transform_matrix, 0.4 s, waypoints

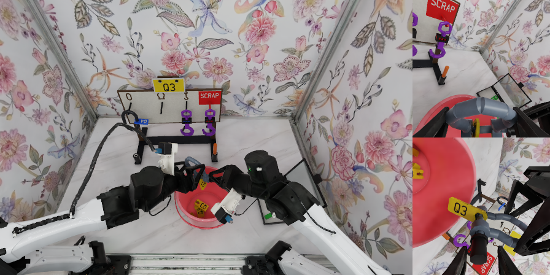R 198 -91 295, 47 71 -52, 1 59 81, 36. L 230 -17 310, 73 -64 -24, -46 -72 52, 75. Camera -130 -55 880, 64 0 -77, 0 -100 1
right matrix: -0.880 0.011 0.475 0.198 0.389 0.590 0.707 -0.091 -0.272 0.807 -0.523 0.295; gripper: 0.036
left matrix: 0.504 -0.464 0.728 0.230 0.266 -0.719 -0.642 -0.017 0.822 0.517 -0.239 0.310; gripper: 0.075

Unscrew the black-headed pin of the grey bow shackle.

right matrix: -0.890 0.020 0.455 0.196 0.380 0.585 0.716 -0.093 -0.252 0.811 -0.529 0.293
left matrix: 0.497 -0.473 0.727 0.229 0.277 -0.708 -0.650 -0.019 0.822 0.524 -0.221 0.315; gripper: 0.033
